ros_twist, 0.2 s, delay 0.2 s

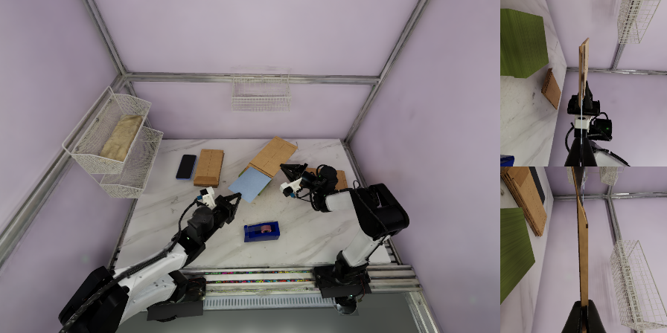R 397 -127 194, 63 77 1, 1 -2 100, 5. L 260 69 213, 74 -67 -11, 8 -7 99, 1. Camera -115 77 875, 61 -8 -79, -9 -100 3

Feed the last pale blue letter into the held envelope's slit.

right_twist: {linear: {x: 0.000, y: -0.002, z: -0.003}, angular: {x: 0.00, y: 0.00, z: 0.00}}
right_gripper: {position: 0.000}
left_twist: {linear: {x: 0.000, y: 0.000, z: 0.000}, angular: {x: 0.00, y: 0.00, z: 0.00}}
left_gripper: {position: 0.000}
